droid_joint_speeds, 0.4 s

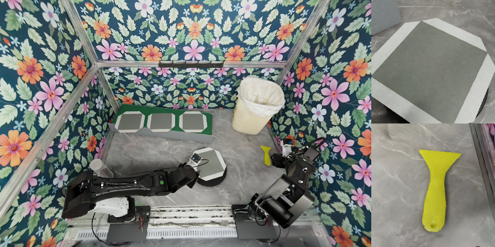R joints -50 68 41 -30 -27 -34, 239 -478 129, 64 -9 -76, -14 -99 0, 57. L joints -75 72 43 -11 -25 -21, 161 -20 172, 59 -56 -58, -69 -73 1, 40. Camera -146 42 898, 64 -2 -77, -2 -100 1

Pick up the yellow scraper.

[0.10, 0.36, -0.65, 1.58, -0.04, 0.43, 0.23, -0.21, 0.72, 0.11, 1.07, -0.63, -1.04, 0.57]
